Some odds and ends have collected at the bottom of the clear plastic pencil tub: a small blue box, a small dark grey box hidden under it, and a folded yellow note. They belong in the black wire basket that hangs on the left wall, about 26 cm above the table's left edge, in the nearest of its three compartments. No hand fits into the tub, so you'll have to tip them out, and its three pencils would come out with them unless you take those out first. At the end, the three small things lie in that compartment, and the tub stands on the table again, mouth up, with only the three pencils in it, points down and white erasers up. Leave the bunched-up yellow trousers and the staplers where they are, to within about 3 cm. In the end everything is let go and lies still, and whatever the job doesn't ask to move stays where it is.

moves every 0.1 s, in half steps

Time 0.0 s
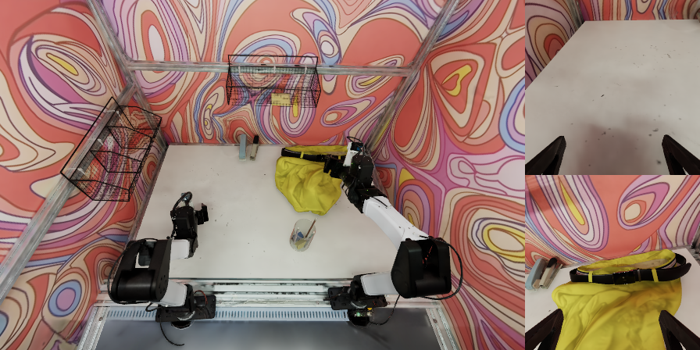C553 R576669394493536593597525497093 L422714362475546585597510523093

R490502483498488496500 L523502487493510499500
R482502466497478495500 L546504476486520498500
R470504435496462491500 L584476463485534496493
R464494413499450489500 L615450458489546496493
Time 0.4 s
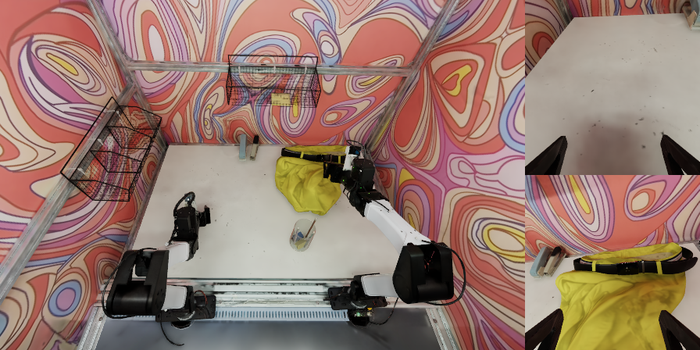C553 R574672388485540591597523506093 L429711359483549586599509514088

R457486388501440488500 L633428454493554494491
R450488373501432488500 L636424455493556494495
R447492361500428487500 L637418457494556496492
R446498355499426487500 L639410458497556495495
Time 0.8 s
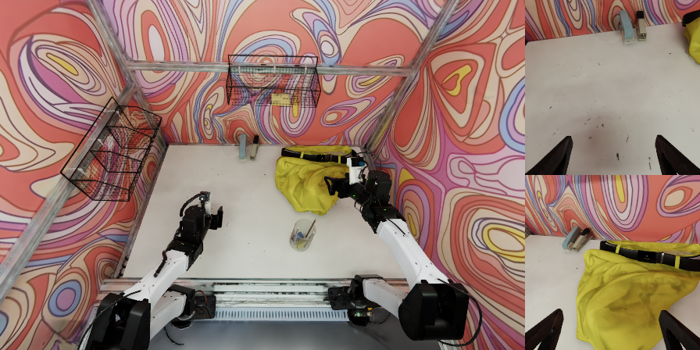C553 R570669370463539584593518533093 L451697353511547587599506484078

R446500353499424487500 L639410449500556496492
R447502351497424488500 L639412443502556495494
R446502349499424489500 L638418432502556495491
R447496346499424489500 L636418427504556494494
